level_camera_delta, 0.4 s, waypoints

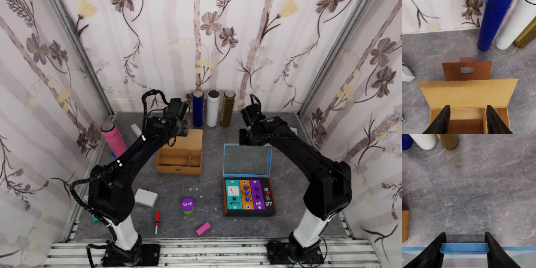R 214 703 530, 0 89 46, 100 0 0, 50. L -89 663 567, 5 74 67, 100 0 -8, 45. Camera 882, 1 78 62, 100 -1 0

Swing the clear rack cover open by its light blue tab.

R499503505502501500494 L500500500500500500499
